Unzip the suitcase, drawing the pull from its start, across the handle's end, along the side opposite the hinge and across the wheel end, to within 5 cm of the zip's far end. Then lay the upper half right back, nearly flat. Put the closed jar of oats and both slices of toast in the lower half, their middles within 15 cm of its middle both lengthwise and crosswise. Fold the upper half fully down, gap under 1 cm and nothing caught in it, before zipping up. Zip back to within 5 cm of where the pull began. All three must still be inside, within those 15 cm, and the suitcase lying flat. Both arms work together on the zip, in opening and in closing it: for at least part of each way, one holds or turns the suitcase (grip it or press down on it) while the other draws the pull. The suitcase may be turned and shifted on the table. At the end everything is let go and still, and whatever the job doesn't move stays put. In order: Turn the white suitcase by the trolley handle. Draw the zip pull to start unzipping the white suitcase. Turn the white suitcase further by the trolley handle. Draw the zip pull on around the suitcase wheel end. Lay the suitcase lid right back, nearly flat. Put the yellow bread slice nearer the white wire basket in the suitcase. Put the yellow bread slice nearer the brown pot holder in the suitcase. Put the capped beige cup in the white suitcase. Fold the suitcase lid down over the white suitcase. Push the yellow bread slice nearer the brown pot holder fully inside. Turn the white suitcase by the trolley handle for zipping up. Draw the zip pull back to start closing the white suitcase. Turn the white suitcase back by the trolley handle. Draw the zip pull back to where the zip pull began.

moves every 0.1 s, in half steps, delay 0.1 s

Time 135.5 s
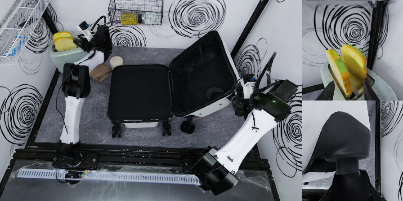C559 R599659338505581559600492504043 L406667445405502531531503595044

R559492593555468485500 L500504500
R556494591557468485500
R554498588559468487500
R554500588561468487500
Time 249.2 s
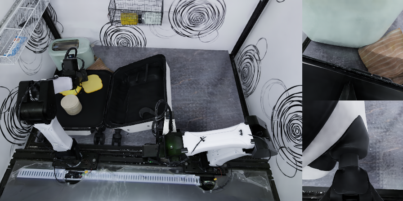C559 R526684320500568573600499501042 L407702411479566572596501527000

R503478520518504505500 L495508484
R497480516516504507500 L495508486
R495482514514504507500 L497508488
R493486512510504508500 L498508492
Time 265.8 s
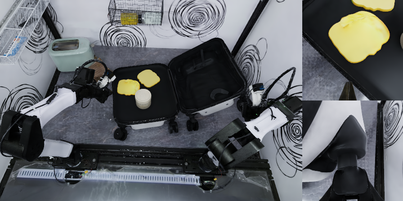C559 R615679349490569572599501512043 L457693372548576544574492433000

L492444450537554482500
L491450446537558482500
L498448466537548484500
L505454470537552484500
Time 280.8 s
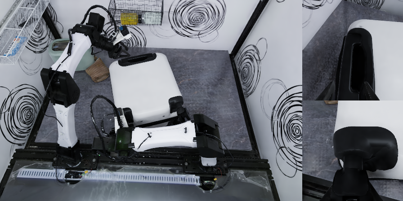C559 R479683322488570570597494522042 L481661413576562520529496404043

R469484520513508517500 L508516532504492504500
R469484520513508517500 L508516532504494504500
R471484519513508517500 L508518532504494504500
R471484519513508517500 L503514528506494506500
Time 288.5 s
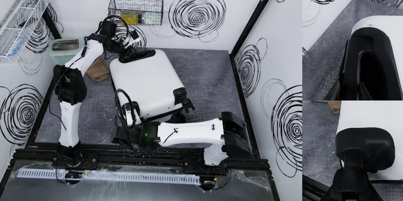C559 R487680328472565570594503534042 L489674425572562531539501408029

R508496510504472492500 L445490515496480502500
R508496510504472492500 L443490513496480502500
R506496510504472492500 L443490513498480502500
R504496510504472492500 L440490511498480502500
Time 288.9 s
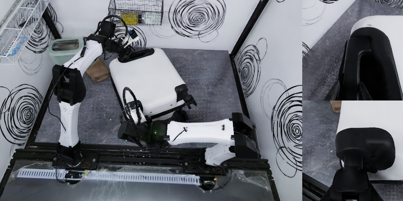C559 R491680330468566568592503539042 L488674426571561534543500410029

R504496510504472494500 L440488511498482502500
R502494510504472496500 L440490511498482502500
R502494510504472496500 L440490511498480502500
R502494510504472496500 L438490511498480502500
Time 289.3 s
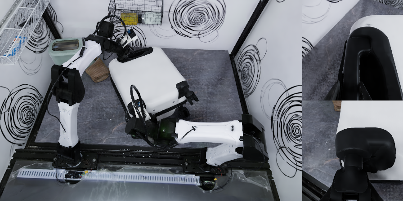C559 R495680331465566566589503545043 L486674427570561537547500412029

R502494510504470496500 L438490511498480504500
R503494512504470496500 L438490511498480504500
R502492510506470496500 L438490509498480504500
R500494510506470496500 L438488509498480504504
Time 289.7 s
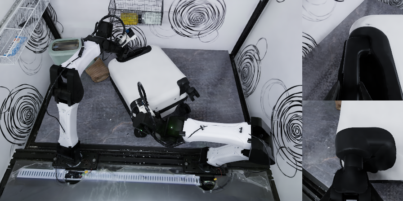C559 R498680333461567563586503550043 L484674428568561541551500414029

R500494510506470496500 L438490507498480504500
R500492508506470498500 L438490507498478502500
R500494508506470498500 L438488507500478502500
R500492508506470500500 L440490507498478502500
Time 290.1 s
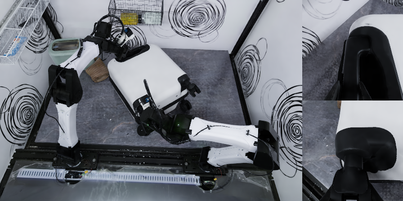C559 R502680335457568560583503556043 L482674429565561544556500417029

R498490510506470500500 L440490507498478504500
R498490510506470500500 L440490507498478504500
R498490508508470500500 L440490505498478502500
R498490508508470500500 L440490505498478502500
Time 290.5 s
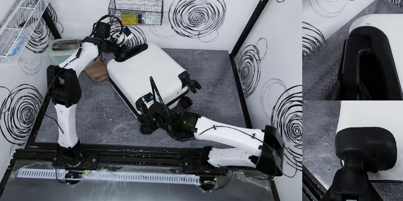C559 R505680337454568557580504560043 L480674430563562548561500421029

R498488510508470500500 L442490505498478502500
R499488512508470502500 L442490505498478502500
R498488510508470502500 L442490503498478502500
R498488510510468502500 L442492503498478502500
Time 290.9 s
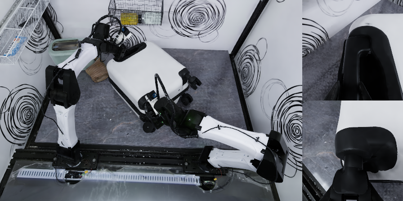C559 R509680340450568554576504565043 L478674431560562551565500424029

R498486510510470502500 L444490503498480502500
R499486512510470502500 L446490501498480502500
R498486510510470502500 L446490501498480502500
R498486510510470502500 L446490501498480502500
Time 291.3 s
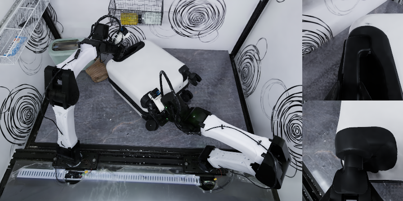C559 R512680342447568550572505569043 L476674432557562555569500428029

R501486512512470501500 L446490499498480502500
R501486512512470501500 L446490499498480502500
R501486512512472503500 L446490499498480502500
R501484512512472501500 L448490498498480502500
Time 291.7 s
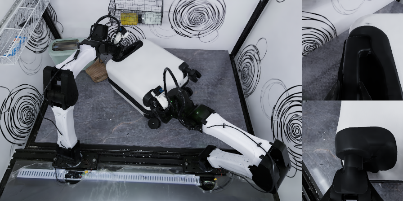C559 R515680345444568547568505573043 L474674432553562558573501432029

R503486512512472501500 L448490498498480502500
R503484512510472502500 L446490499498478502500
R503486512510472502500 L448490498498478502500
R503486512510474502500 L448490496498478502500
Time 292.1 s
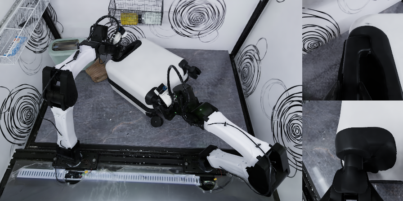C559 R518680348441567545564505577043 L472674433550562561577500436029

R503486514510474502500 L448490498498480502500
R503486516510474502500 L450490498498480502500
R505484516510474500500 L452490498498480502500
R505486516510474500500 L452490496498480502500
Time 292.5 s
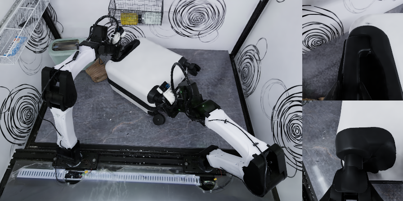C559 R520680351437565542560505580043 L470674433546562563580500440029

R507486516510476500500 L452490496498480502500
R507486516508476500500 L454488496500480502500
R507486518508476500500 L454488496500480502500
R509486518508478498500 L456488494500480502500
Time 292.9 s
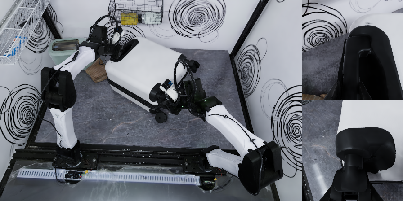C559 R523680354435565539555505583043 L469674433543563565584500445029

R509486518510478500500 L458488494500480502500
R509488518510478500500 L458490494500482502500
R509488520510478500500 L460490494500482500500
R511490521510480498500 L460492494500482500500
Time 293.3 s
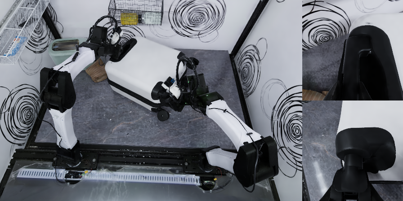C559 R526680357433565536551505586043 L467674433539563568586501450029

R511492521510480498500 L462492494498482500500
R511494521510480498500 L464494492498484500500
R513496519508482498500 L466494492498484500500
R509496514508484498500 L468494492498488500500
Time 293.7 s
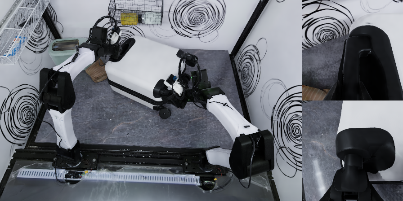C559 R528680360431564533546504589043 L465675433535563570589501454029

R507498512506488498500 L471494489498490500500
R509500512506492496500 L475494489498492500500
R511502514504492496500 L477496487498494500500
R513504517504494496500 L477496487498494500500
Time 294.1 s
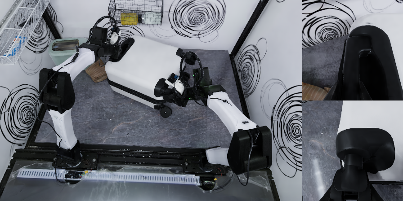C559 R529680362430564532544504590043 L465675433533563570590501457029

R513504519504496494500 L479496487
R511504516504496494500 L481496487
R511504514504498494500 L483496487
R511504512504498494500 L481496487
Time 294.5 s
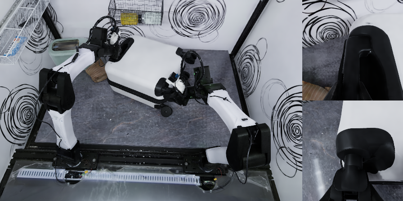C559 R530680363429563531543504590043 L464675433532563571591501458029

R509504512504498494500 L481496487
R509504512504498494500 L483494489
R509502512504500494500 L486494491
R507500512506500494500 L486496493
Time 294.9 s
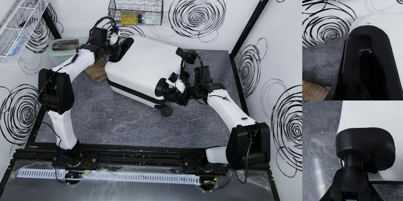C559 R530680363429564530542504591043 L464674433532562572591501459029

R505498512506500496500 L488496495
R504498510506502496500 L494498494
R504496510 L494498494
R502496508 L496498496
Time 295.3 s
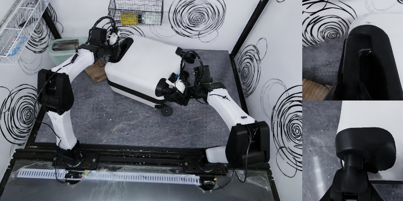C559 R530681363430565529541503591043 L464674432532562571591501459029

R502494510 L496498498
R502494508 L496498500
R502494508
R502494508 L496498500
R500494508
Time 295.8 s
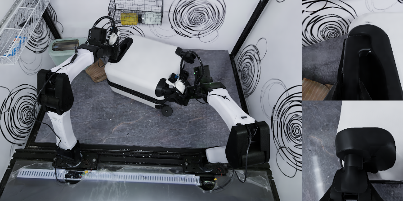C559 R530681363430565529540502592043 L463674432532563571591500459028

R500494508
R500494506
R502494506
R502496504
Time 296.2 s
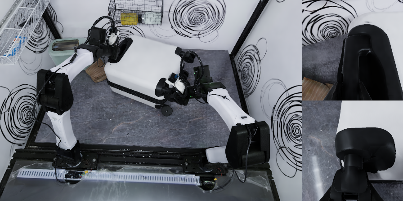C559 R530681363430565530541501591043 L463674431532563571591500459028

R500496504
R500496502
R500496502
R500496504
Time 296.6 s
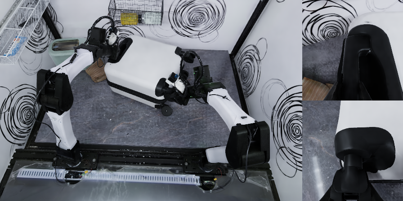C559 R530681363430565530541502591042 L463674431532563571591500459028

R500496502
R500496502
R500496502
R500496502
R500496502
R500496502502498502540
R500496502502498502540
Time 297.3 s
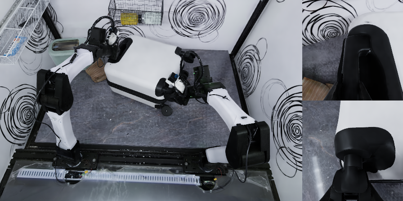C559 R530681364431565531542501591050 L463674431532563571591500459028

R498498494498498502527
R495508480490496502505
R495512476488494503500
R495512478488496503500
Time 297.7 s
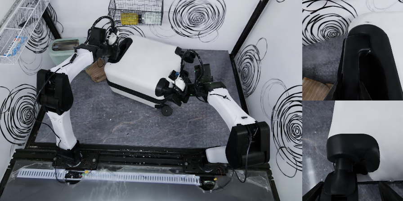C559 R531679367432564535543497590085 L463674431532563571591500459028

R495512478490496502500
R495508482492496502500
R509496482494496502500
R521484479
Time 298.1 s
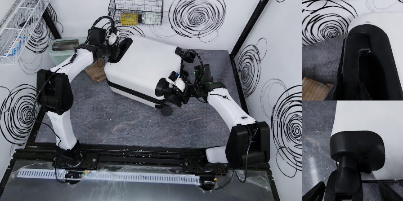C559 R531680365431565532543500590085 L463674431532563571591500459028

R535468478
R541452478
R549442478
R555442473504496502500
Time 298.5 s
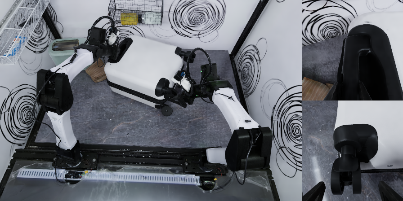C559 R537676363431565532544502590085 L463674431532563571591500459028

R558466499507496512500
R555490521511496521500
R542506532511494523500
R530520549511494523494
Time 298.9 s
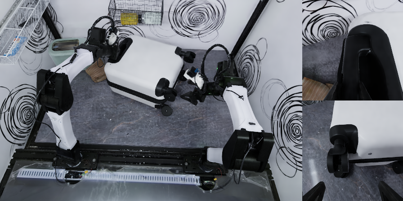C559 R548670364429560537547501588085 L463674431532563571591500459028

R523524563515494521494
R524528575519496521488
R526532583519496519488
R526532585519496517488
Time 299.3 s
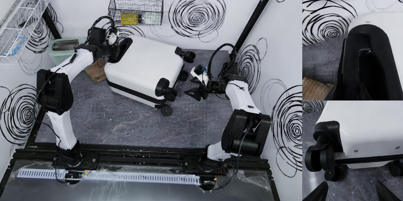C559 R553675373423551538546504589073 L463674431532563571591500459028

R524532587519494515488
R517514565519494511488
R519512565517494511488
R519516567515494511488
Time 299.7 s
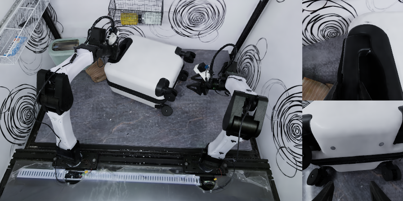C559 R557682384419544539545504589055 L463674431532563571591500459028

R526530581513494513488
R519528557508496510488
R519530555508496510488
R519526561511496512488
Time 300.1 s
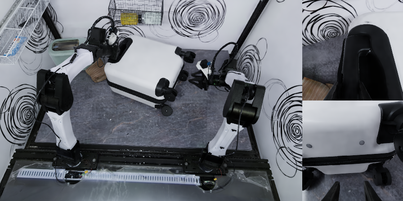C559 R560686394416538539544503590037 L463674431532563571591500459028

R524534579513494513488
R519532555507496512493
R514534551507496512500
R510528550507496512500
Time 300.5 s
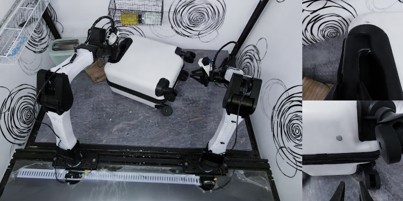C559 R563691403414532539542502591023 L463674431532563571591500459028

R513528559509496514500
R510534552505496512500
R508530538501496512500
R504522532501498512500
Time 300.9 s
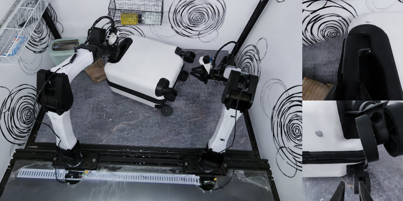C559 R565694412412527539540500591023 L463674431532563571591500459028

R499520526501498512500
R497520522501498512500
R497522522500498510500
R497522522500498510500
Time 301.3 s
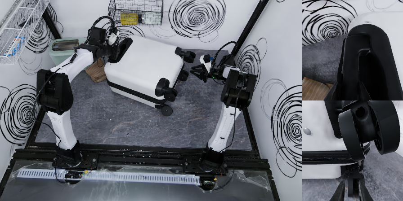C559 R565695415411523539540500592023 L463674431532563571591500459028

R497520522500498508500
R497520522500498508500
R495520516498498506500
R494518510498498506500
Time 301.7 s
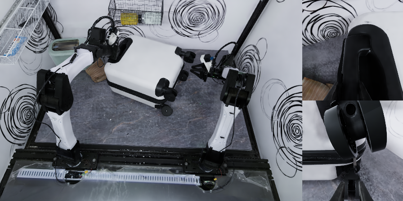C559 R566696418410520539540500592023 L463674431532563571591500459028

R492518506
R492518504
R492520504
R492522502
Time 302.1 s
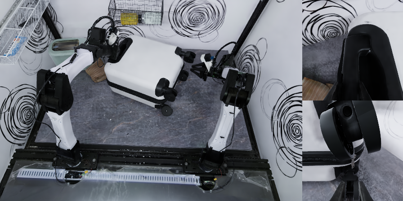C559 R566696419410518539540500592023 L463674431532563571591500459028

R494520502
R496510500
hold
R500494502
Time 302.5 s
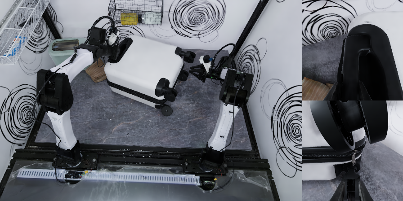C559 R565699419409518538539503592023 L463674431532563571591500459028

R500494502
R500496502
hold
hold
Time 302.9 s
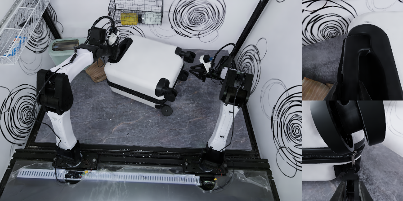C559 R565699419409518538539502592023 L463674431532563571591500459028

hold
R492500504
R484500509502500504500
R479500511
R478506509
R482506509500502504500
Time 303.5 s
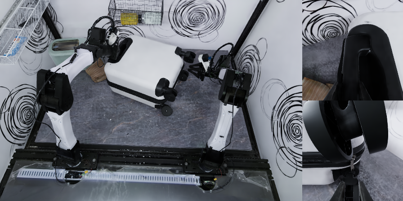C559 R563698421409516538539501592023 L463674431532563571591500459028

R486506509
R488510507500502506500
R488510509
R492512504
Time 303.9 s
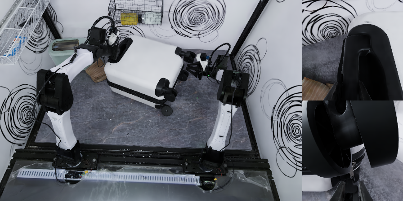C559 R560697422409514538539500592023 L463674431532563571591500459028

R496516502
R498518498
R500520496
R500522494
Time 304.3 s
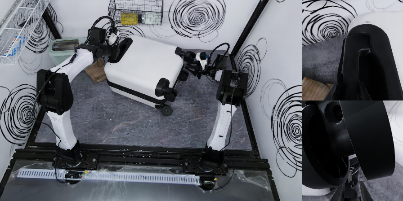C559 R559696423408512538539499592023 L463674431532563571591500459028

R500522494494502500500
R500520496
R502512498
R502506500
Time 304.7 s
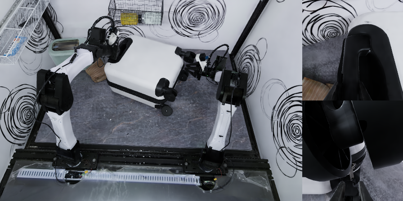C559 R559698423408512538539502592023 L463674431532563571591500459028

hold
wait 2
R494498506
R490498508
R486498509
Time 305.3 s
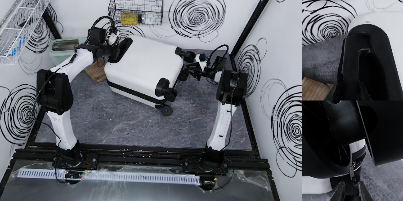C559 R559699423408512538539502592023 L463674431532563571591500459028

R482500509500502500495
R482500509500502500495
R478502509
R482500509
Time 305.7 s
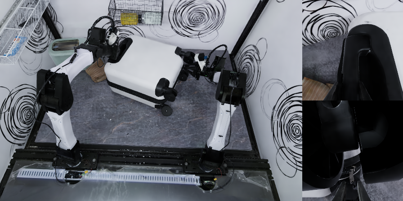C559 R557698423409512539539501592019 L463674431532563571591500459028

R486502507
R490506504498502498495
R492506504496502498495
R492508502496502498493
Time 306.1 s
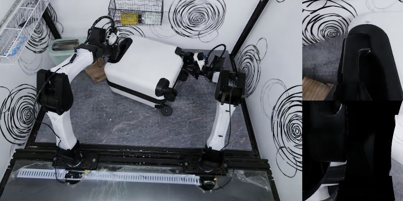C559 R556698424409512539539500592016 L463674431532563571591500459028

R492508502496502498494
R492508502496502498495
R492506502496500498495
R492506500496500500495
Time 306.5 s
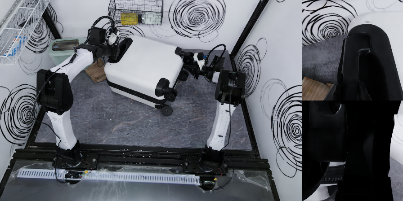C559 R556698424409512539539501592006 L463674431532563571591500459028

R494506502498500500495
R494506500498500500495
R494506500
R496506500498500500506
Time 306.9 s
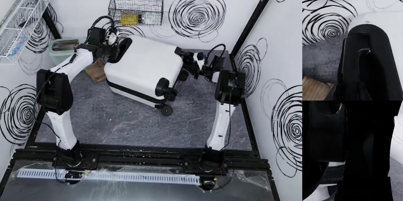C559 R556698424409512539539501592005 L462674431532564570591500459028

R496506500
R496504500
R496506500
R498504500
R498504498
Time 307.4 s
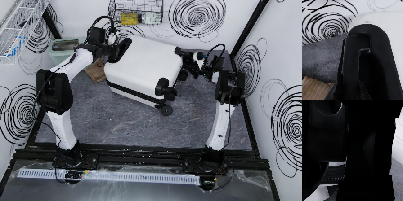C559 R556698424409512539540501592005 L462674431531564570591500459028

R500504498
R500504498
R500504498
R500504498
R500504498
R500504498
R500504498
R500504498
R500504498
R500502496500502500500
R500502494500504500500
R502500492
R502500490502506498500
R502498490500508498500
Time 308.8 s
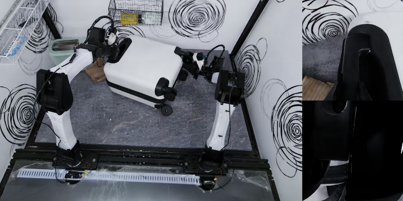C559 R556698425409511540540499592005 L462674431531564570591500459028

R501496482498508500500 L504500500500504500500
R499496474496506500500
R494496464496504502500
R488488457502500502506 L502500500
